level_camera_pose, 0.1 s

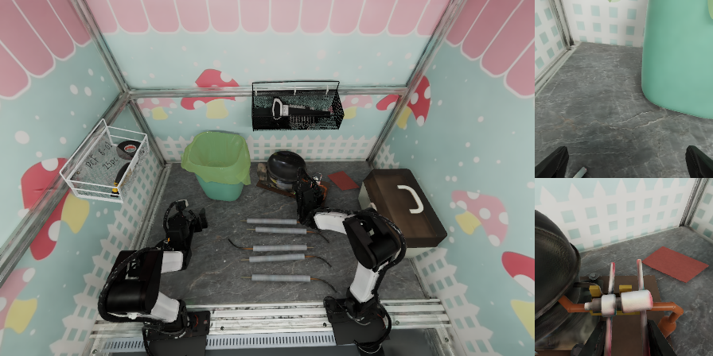R 219 786 590, 36 34 87, 92 0 -38, 31. L -309 816 474, -12 34 93, 99 -4 15, 95. Camera 908, 1 77 63, 100 -2 0
R555696397536534587592500462031 L423704369488534593599496515095

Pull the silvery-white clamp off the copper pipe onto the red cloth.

R555697396528538588595498470000
